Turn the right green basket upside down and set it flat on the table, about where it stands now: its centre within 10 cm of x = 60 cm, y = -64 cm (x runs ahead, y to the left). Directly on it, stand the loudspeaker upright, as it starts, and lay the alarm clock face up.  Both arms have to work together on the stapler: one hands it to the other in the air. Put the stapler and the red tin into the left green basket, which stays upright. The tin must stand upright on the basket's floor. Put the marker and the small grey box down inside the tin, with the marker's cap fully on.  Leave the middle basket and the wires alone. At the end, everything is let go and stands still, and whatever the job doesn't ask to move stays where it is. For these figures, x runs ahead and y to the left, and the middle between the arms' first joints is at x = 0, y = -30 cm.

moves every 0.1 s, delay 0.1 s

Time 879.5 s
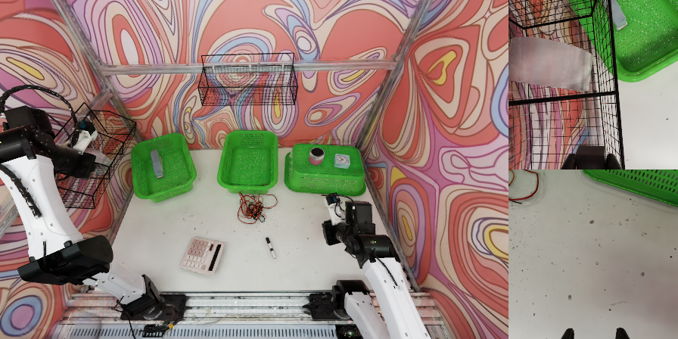C550 R556677337486577562597499523027 L379621361483585549595528484019

L574505500505492500500
L563516503506485498500
L557527510505481495500
L554535512503478494500
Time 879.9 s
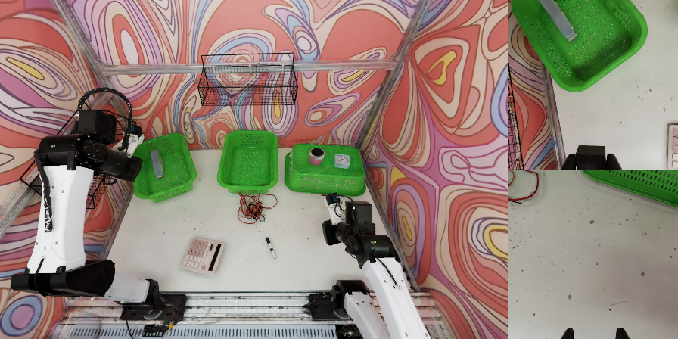C550 R556677337486577562597499523027 L409627361488586550595525481019

L554535513504477493500
L556536508504477493500
L556540505503477493500
L556542499501478493500
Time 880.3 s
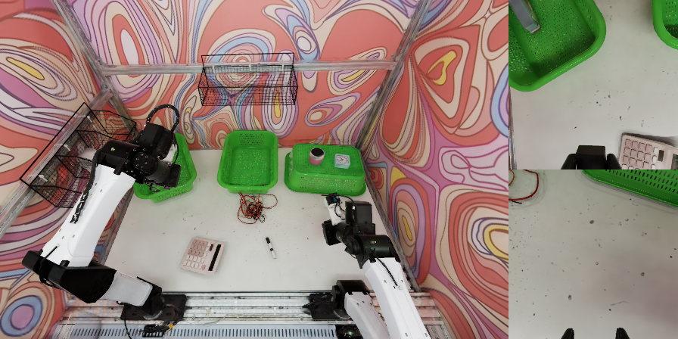C550 R556677337486577562597499523027 L432640361489588546598517492019

L556543495501479493500
L554546490501479494500
L553548486500480494500
L551549481500481495500
